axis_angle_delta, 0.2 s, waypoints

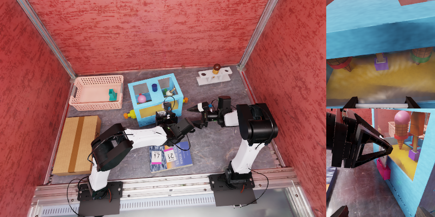R 314 -145 94, 13 98 -12, 99 -13 2, 69. L 331 -2 118, 91 25 -32, 21 -96 -16, 47. Camera -119 4 887, 53 -1 -85, -6 -100 -2

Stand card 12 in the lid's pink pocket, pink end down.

right position: -0.1 0.1 0.0; rotation: 0.37 0.67 -0.65 0.4; gripper: 7.0
left position: -0.1 -0.2 0.0; rotation: 0.09 -0.90 0.43 0.4; gripper: 4.2
